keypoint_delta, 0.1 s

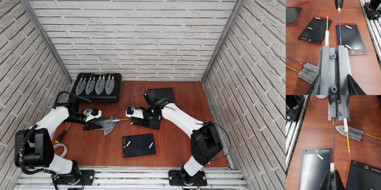R -41 733 389, -69 72 -6, -7 2 100, 5. L -240 755 392, 82 58 5, 7 -2 -100, 42. Camera 910, 1 78 63, 100 -1 0

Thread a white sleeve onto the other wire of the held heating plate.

R498500501500501505500501495 L500500500497500542503499459
